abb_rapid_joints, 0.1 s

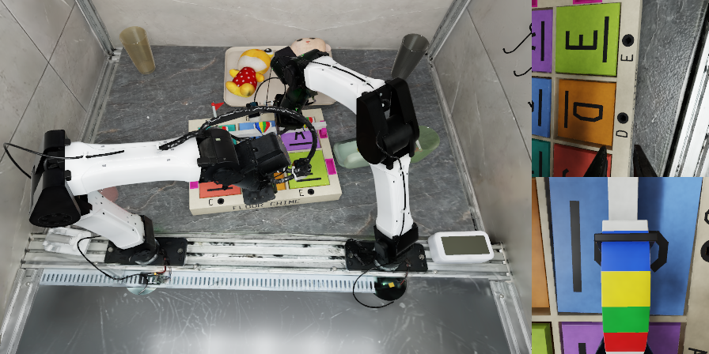R joints 33 122 100 -61 -13 -65, 347 -34 78, -4 25 -97, 99 15 0, 14. L joints -73 82 66 -51 -10 11, 128 -2 160, 27 -32 -91, -96 -20 -22, 18. Camera -197 -1 840, 45 1 -89, 2 -100 1
T_ROB_R: MoveAbsJ [33.2,121.6,99.6,-61.4,-13.4,-65.4], vmax, fine, tool0;
T_ROB_R: g_MoveTo 14.0;
T_ROB_L: MoveAbsJ [-72.7,82.0,65.8,-50.6,-10.1,10.6], vmax, fine, tool0;
T_ROB_L: g_MoveTo 17.7;

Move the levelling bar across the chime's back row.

T_ROB_R: MoveAbsJ [33.1,121.7,97.8,-59.4,-13.3,-64.7], vmax, fine, tool0;
T_ROB_R: g_MoveTo 0.0;
T_ROB_L: g_MoveTo 17.3;
